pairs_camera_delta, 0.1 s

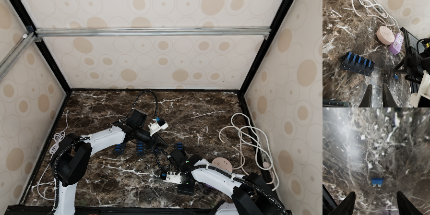R 110 354 862, 1 60 80, 18 -79 59, 64. L 17 178 894, 87 42 27, 13 33 -93, 15. Camera 929, -1 -62 -79

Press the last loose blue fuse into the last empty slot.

R: position x=-6 y=-3 z=+8 rotation rx=+1.6 ry=-1.2 rz=+0.9 grip=+1 | L: position x=-5 y=-6 z=-19 rotation rx=-2.5 ry=+1.3 rz=-1.4 grip=+1
